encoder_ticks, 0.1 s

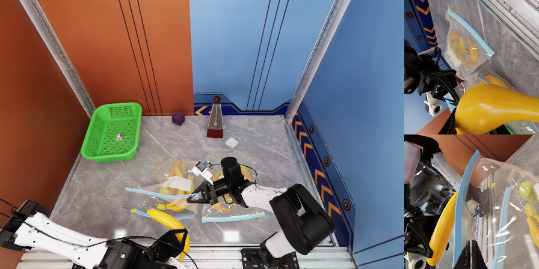R joints 31 86 31 31 -79 28, 163 -18 173, -35 93 -10, 60 14 -79, 3. L joints -106 72 52 -42 -48 55, 42 7 181, 63 -50 -59, -22 61 -76, 34. Camera -132 -63 880, 65 0 -76, 0 -100 0
2398,3031,2399,2399,1153,2370,3,840,2866,2640,1565,1503,2670,34

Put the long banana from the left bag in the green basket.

2398,3031,2399,2399,1153,2370,0,898,2871,2726,1450,1567,2678,0
